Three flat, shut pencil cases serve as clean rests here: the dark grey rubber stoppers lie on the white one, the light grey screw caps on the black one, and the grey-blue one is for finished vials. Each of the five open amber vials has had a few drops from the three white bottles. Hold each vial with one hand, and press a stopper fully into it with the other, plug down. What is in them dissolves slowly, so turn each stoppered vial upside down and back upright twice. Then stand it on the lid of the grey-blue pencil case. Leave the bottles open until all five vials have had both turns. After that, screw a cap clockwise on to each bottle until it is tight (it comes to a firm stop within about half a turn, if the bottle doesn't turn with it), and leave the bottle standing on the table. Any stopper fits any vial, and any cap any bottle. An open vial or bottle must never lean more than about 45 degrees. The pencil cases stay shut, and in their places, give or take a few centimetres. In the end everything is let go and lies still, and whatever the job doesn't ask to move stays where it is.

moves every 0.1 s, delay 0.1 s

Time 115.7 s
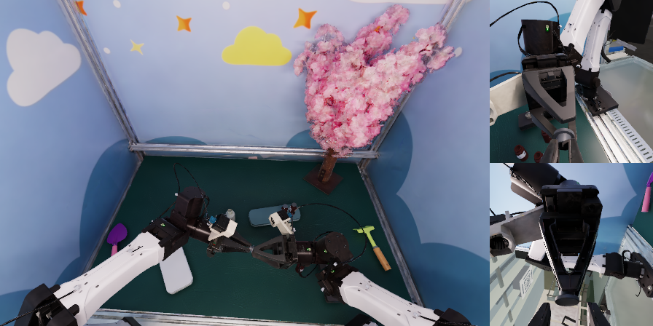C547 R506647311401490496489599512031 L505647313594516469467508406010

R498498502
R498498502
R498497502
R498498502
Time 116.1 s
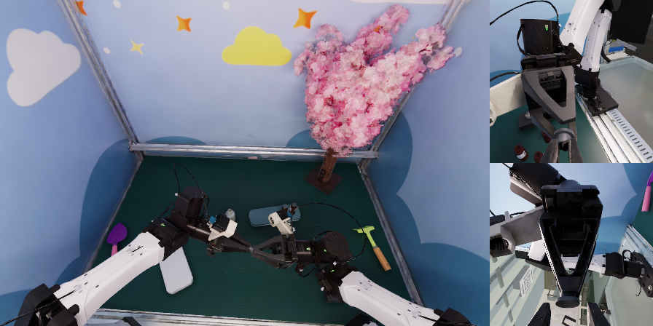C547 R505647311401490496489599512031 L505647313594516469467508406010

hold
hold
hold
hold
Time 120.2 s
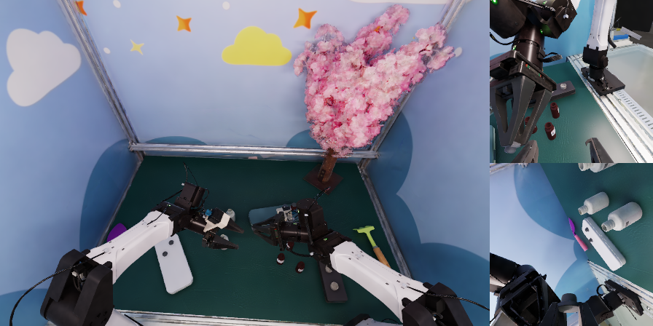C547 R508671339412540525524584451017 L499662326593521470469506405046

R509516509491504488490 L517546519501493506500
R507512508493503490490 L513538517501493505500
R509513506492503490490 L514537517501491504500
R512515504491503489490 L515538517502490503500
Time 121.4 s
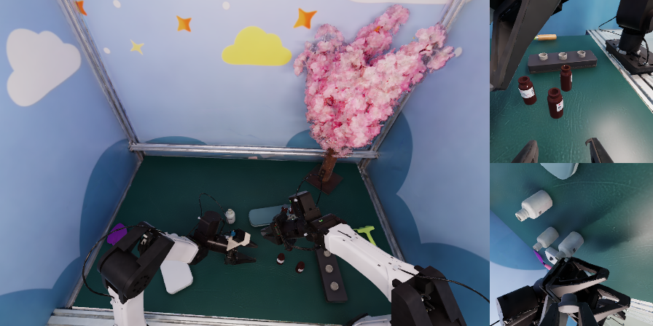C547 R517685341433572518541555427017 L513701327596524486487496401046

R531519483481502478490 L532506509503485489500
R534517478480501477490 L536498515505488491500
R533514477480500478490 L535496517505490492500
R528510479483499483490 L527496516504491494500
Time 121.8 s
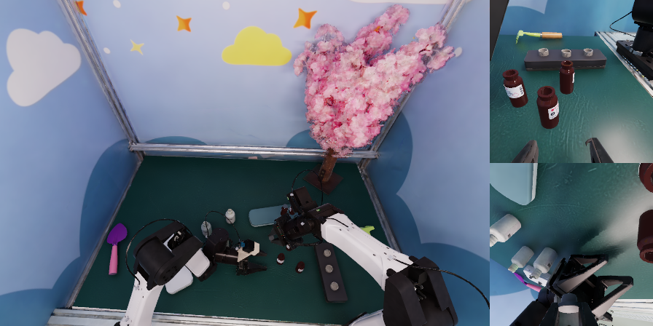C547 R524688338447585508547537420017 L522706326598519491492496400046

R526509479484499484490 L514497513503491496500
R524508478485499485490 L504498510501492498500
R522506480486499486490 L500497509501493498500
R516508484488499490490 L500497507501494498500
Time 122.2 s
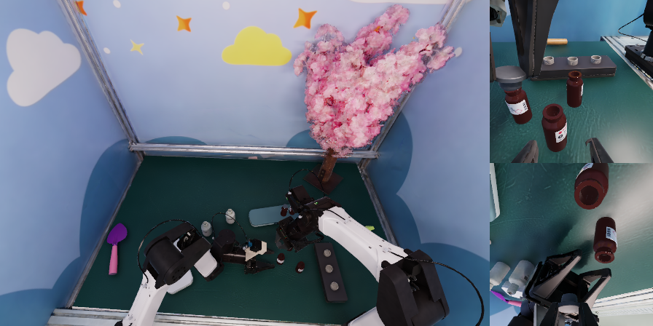C547 R530691333460591497551520416017 L527706328598517494494498400046

R511509487491499493490 L500497507501494498500
R507510490493499495490 L500498507501494498500
R505510491494499496490 L500499505501495499500
R504511491493499496490 L499501502500497500500
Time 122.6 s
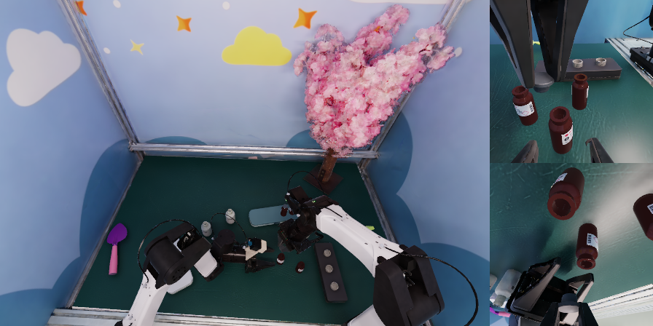C547 R532693332465593492552513416017 L528705329599516498498499400046

R504513490493499496490
R503512490494499497490 L499502498
R503509491495499498490 L499502498
R502505492495499498490
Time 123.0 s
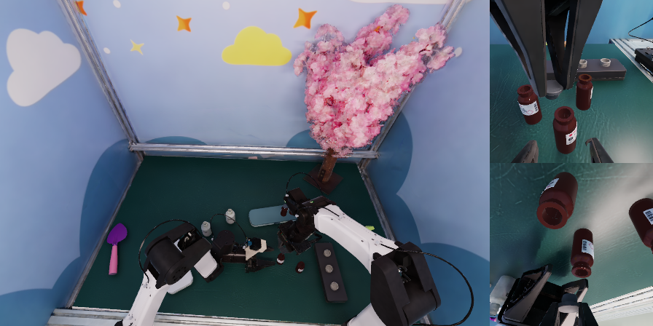C547 R532696331467594490552510415017 L528705330599515500500499400046

R502504493496500498490
R502504493495500498490
R502503493496500499490
R502503493496500499490
R502501494496500499490
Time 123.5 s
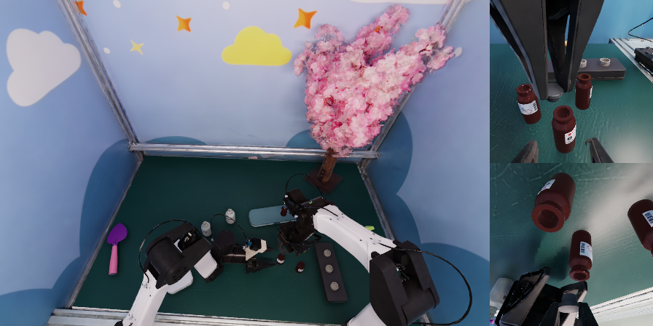C547 R533696331467594489553509415017 L527705330599516500500499400046

R501501494497500499490
R501501496
R500499498
hold
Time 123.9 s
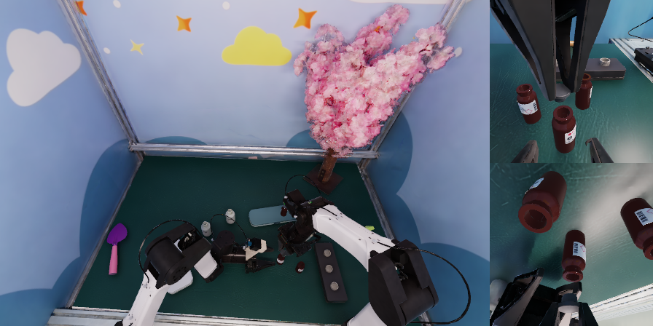C547 R533697329469594487553506415017 L527705330599516500500499400046

hold
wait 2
R499503500499500500490 L506504501
R499505500498499499490 L510507501
R499507499497499499490 L514509502
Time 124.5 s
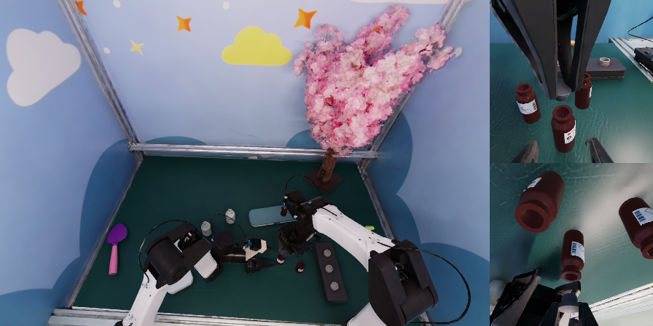C547 R533697329469594486553505415017 L528706329599516499500499400046

R499507499497499499490 L513508504
R499504501 L511504506
R499501501 L510502507
R499500501 L511502507
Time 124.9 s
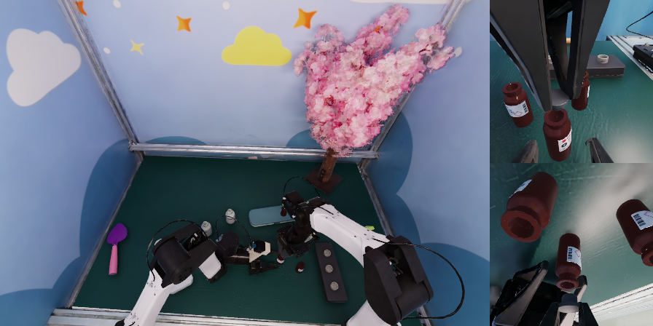C547 R533699328470594483553502415018 L531708329599516497498499400046

R499500501 L512504506
R498500501 L511505506
R498500501 L508504506
R499499502 L505502506
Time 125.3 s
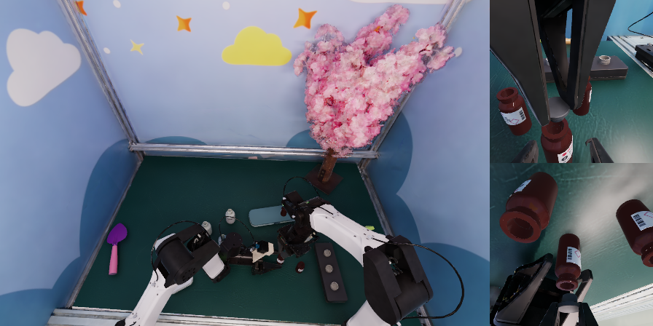C547 R533699328470594483553502415018 L534709328599516497497500400046

R499499502 L504501507
R499498502 L504501506
R499498501 L503500506
L503501505
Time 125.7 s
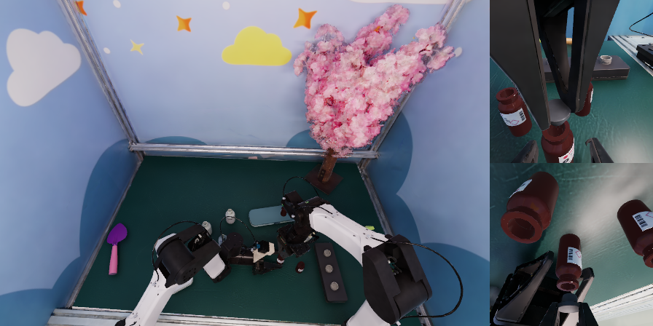C547 R533699329470594483554502416018 L534709329599516498498500400046

L502501504
L502501503
hold
hold
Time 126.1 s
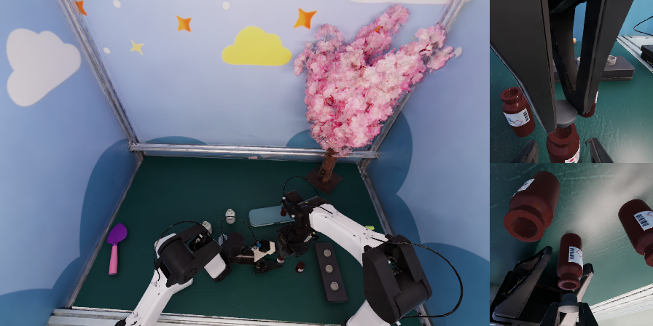C547 R533699329470594483554502416018 L535710330599516499499499400046

hold
hold
R500501501 L500499500500500499460
L500500500500500499460
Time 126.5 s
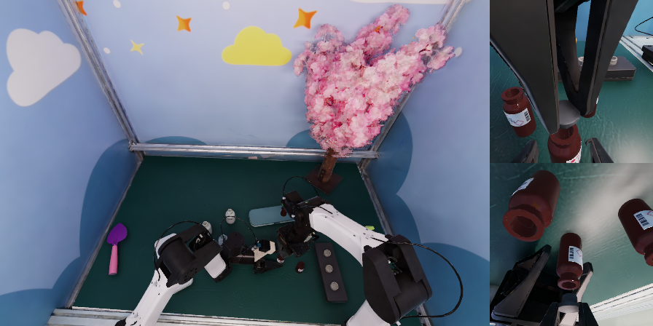C547 R533699329470594483554502416018 L535710330599516500500499400036

R499502501 L500499500500500499475
R500502501 L500499500501500500476
R500503501499500499490 L500499499501500500476
R499503501 L500499499501500500476
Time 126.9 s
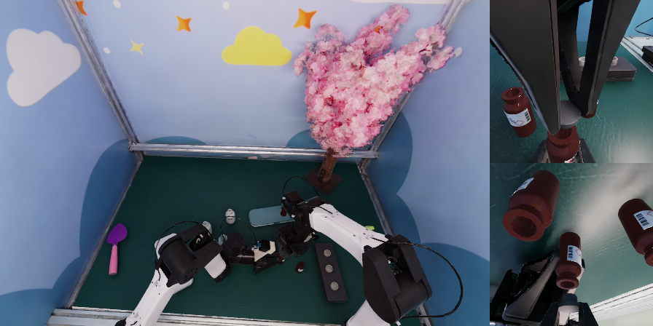C547 R533699329470594483554502416018 L535710330599516500500499400025

R500504501
R500505500
R500506499498500499490
R501508499
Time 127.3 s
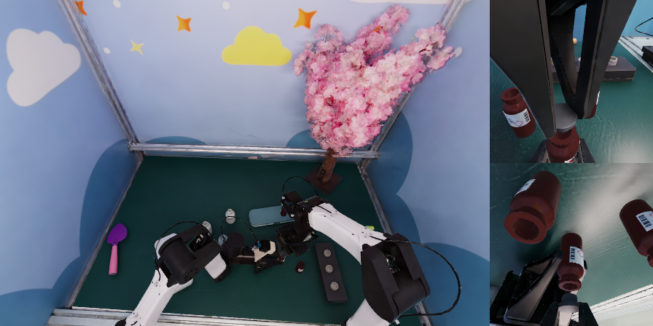C547 R533700329470594482554501416018 L535710330599516500500499400025

R500507500
R500504500
R500503500
R500503500
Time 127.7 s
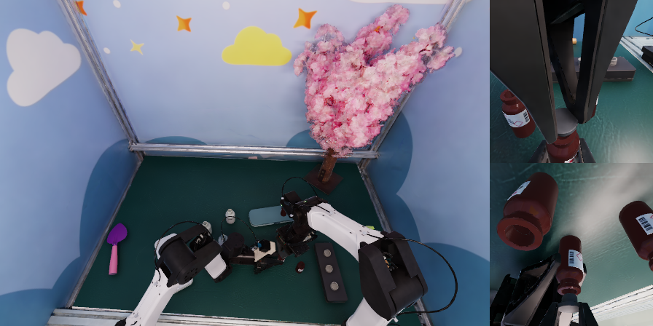C547 R533701329471594481554500416018 L535710330599516500500499400025

R500503500
R500503500
R500503500
R500503500
R500502500
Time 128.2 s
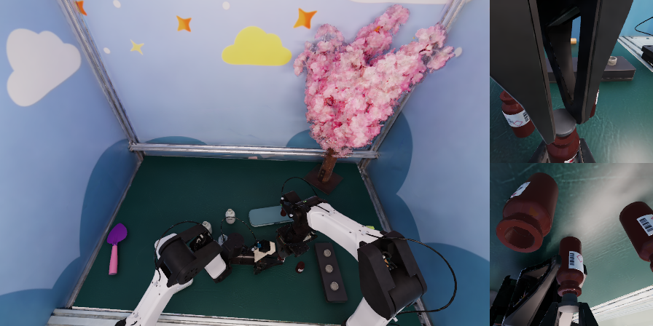C547 R533701329471594481554499416018 L535710330599516500500499400025

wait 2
R500504500498500499490
R500508499497500498490
R500510499496500498490
R500512499496500498490
R500513499496500498490
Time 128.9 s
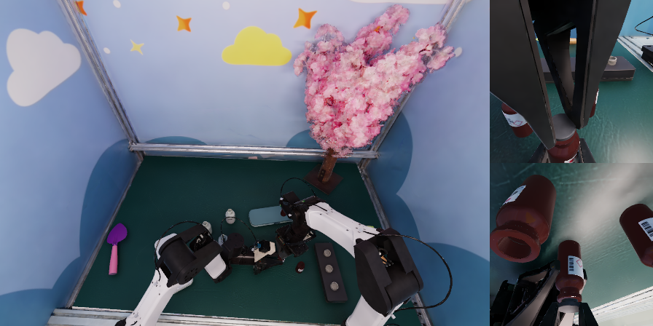C547 R533702329472594479554497416018 L535710330599516500500499400025

R500515499495500497490
R500518499495500497490
R500521498494500497490
R501521497495500497490
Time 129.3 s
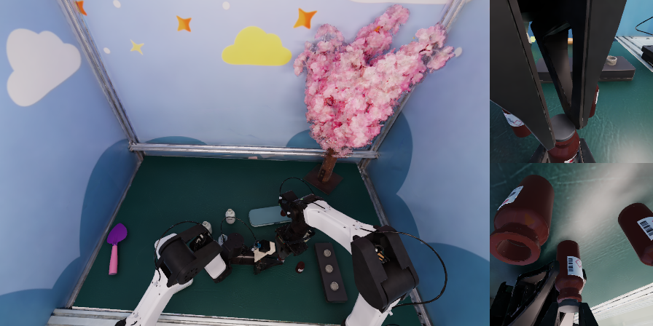C547 R533703329473593476554494416018 L535710330599516500500499400025

R501521497496500497490
R501521497497500497490
R501521497497500497490
R501513497500500499490
R501506498502500500490
R501506497
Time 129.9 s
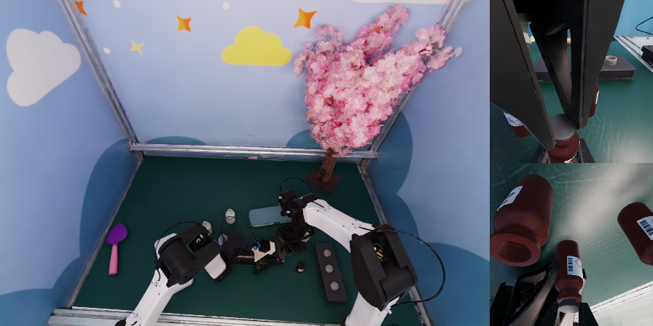C547 R533703329472593476554494416018 L535710330599516500500499400025

R500506498
R500506499
R500506498
R500506498
R500506498
R500506498
R500506498
R500506498
R500506498
R500506498
R500506498
R500506498
R500506498501500499515
R500506498501500499515
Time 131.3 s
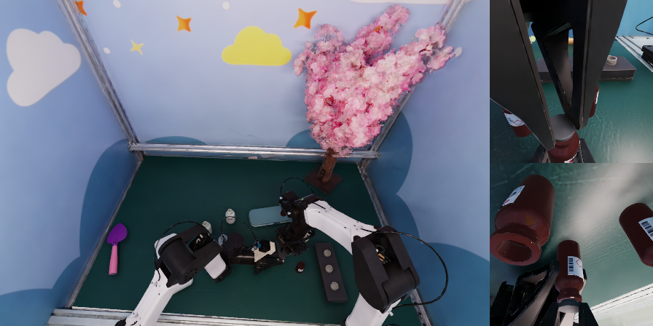C547 R533703329472593477554495416018 L535710330599516500500499400025

R500506499501500499513
R501503500
hold
R502501499
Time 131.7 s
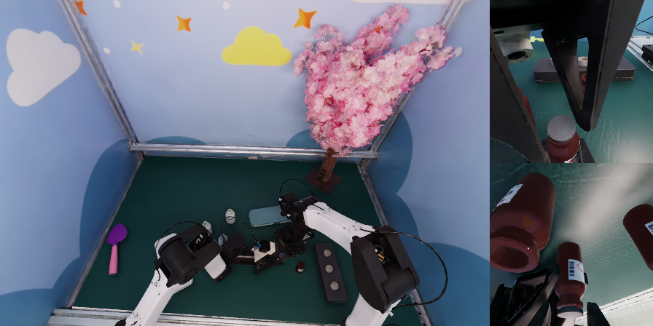C547 R532704329471593478554497416031 L535710330599516500500500400025

R518488509 L492484500
R533476521 L485468500
R537459525506500501500 L484451500
R533449521511499502500 L487442503501502499490
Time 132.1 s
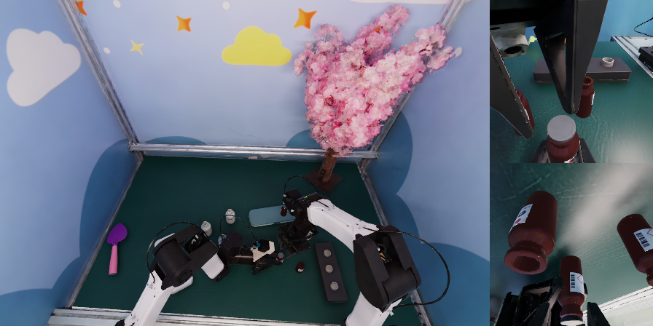C547 R537701333471593479552497415031 L533705329599517500500499400025

R520446505514496503500 L493462505501506503490
R510441498517496504500 L497487506499509508490
R506446499517497505500 L500506507498510510490
R504449500517498504500 L499515508498513511490
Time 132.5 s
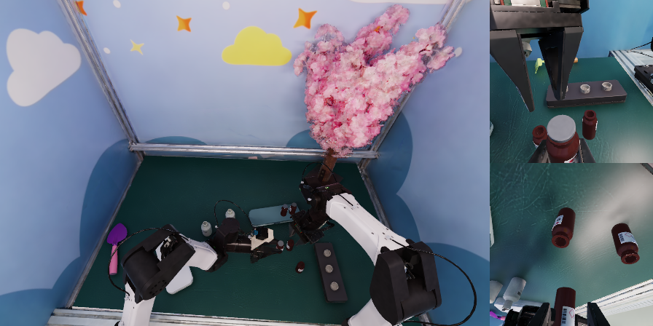C547 R543686337468594492552511416031 L532690333599517498498503400025

R503450502518499504500 L497516508499517510490
R503451502518499504500 L496517509499518509490
R501448504521499506500 L492518509497521507490
R498446507522499508500 L487521506493524507490
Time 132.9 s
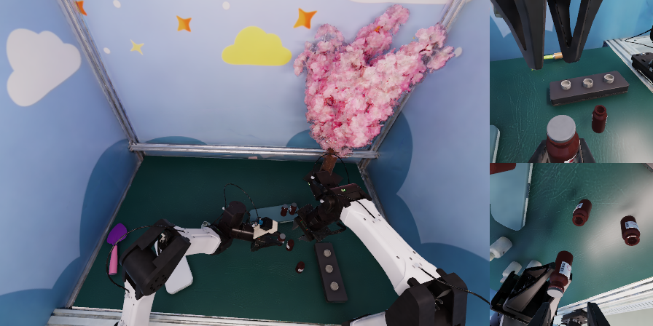C547 R543673337464593508552527419031 L533689339596525488485507401025

R498457507519499507500 L487519501492520505490
R489467514519499510500 L481505500490521499490
R480475520520498514500 L476494498488522494490
R481481518517498512500 L481494498489518494490
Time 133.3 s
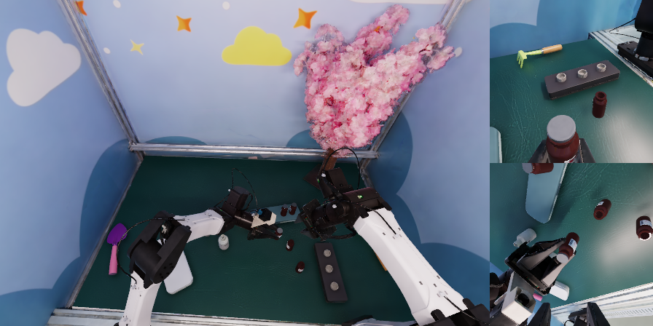C547 R542664338459589522551542425031 L531689344592528471468506405025

R477483517516497514500 L478487499487514491490
R475481518517497516500 L478483496485513489490
R473481518517497518500 L479477501485512486490
R468478518519495521500 L483484500466506498490
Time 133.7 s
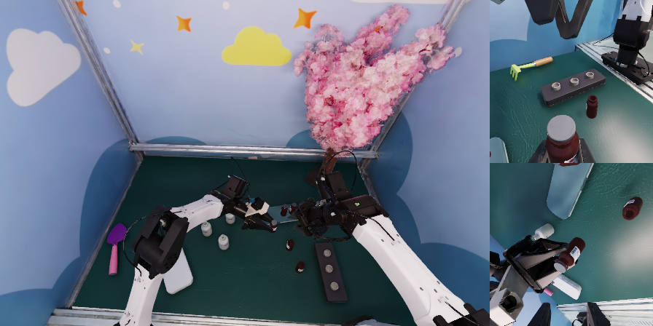C547 R536665342449581531546556431031 L526680348589518458456506410025

R464473519522493523500 L486494495446501511490
R462470515524492525500 L491503491430498522490
R462465512525491527500 L494507492421496529490
R464460507526489527500 L496506494418494532490
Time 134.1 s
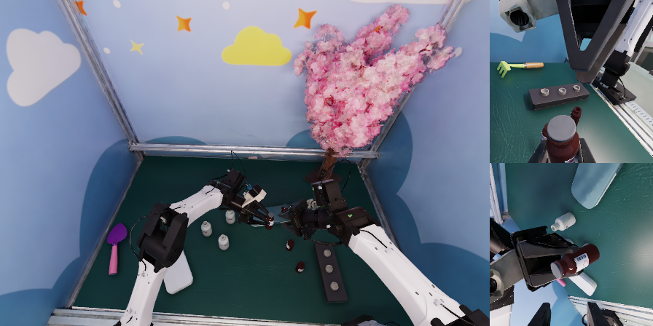C547 R528665344437568537540569440031 L523677349588513454460468414025

R465456504526488527500 L498504496417493533490
R468454497527486527500 L498504497417493533490
R470454490527485527500 L498503498417493533490
R474453483527484526500 L498501498418493533490
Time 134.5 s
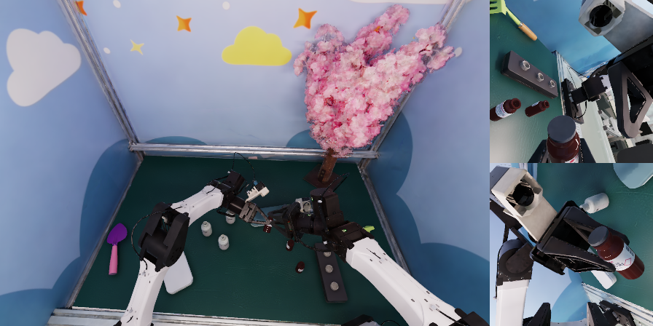C547 R520663344421548539529585455031 L523678348588513453490410458025

R477451478527483526500 L498501498418493533490
R481451471528483525500 L498501498417493533490
R485453465528482524500 L498501499417493533490
R489456458528481523500 L499501499417493533490
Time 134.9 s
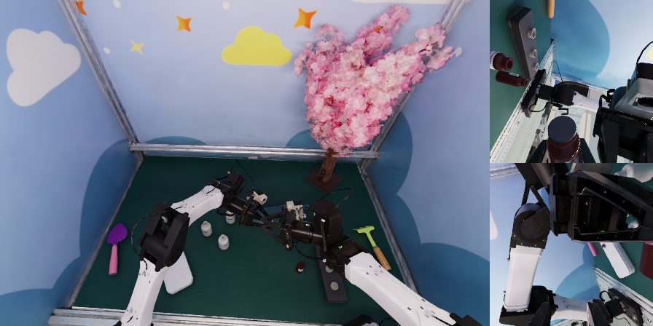C547 R513660337409526533517595473031 L523678348588512454526407525025

R493457456528481522500 L499501499419493532490
R496461466524485518500 L499501499438495523490
R499463469523486516500 L499501500445496520490
R500466470521488514500 L498501499450496517490
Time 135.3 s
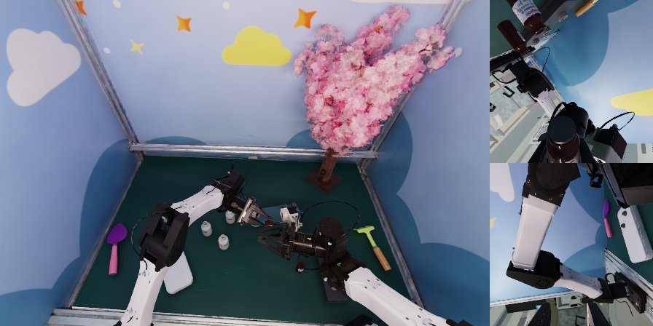C547 R510656326403507522505599489031 L523679348588512454546451575025

R501472469519488512500 L498501498453497516490
R502474470518490511500 L498501498458497513490
R503475478516492509500 L498500498466498509490
R501478481514493508500 L498500497475499505490
